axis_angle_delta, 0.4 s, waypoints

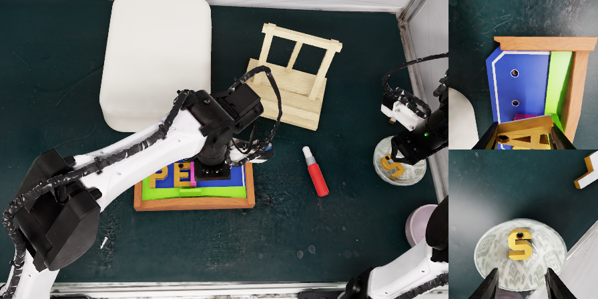R 310 -447 91, 4 -1 -100, 47 -88 3, 50. L 284 -33 87, 8 -9 -99, -100 -2 -7, 53. Camera -5 5 860, 38 -7 -92, -3 -100 7

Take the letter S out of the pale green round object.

right position: -0.8 0.2 -0.4; rotation: 0.36 0.89 -0.28 2.3; gripper: 4.9
left rotation: 0.30 -0.86 -0.42 0.3; gripper: 1.2
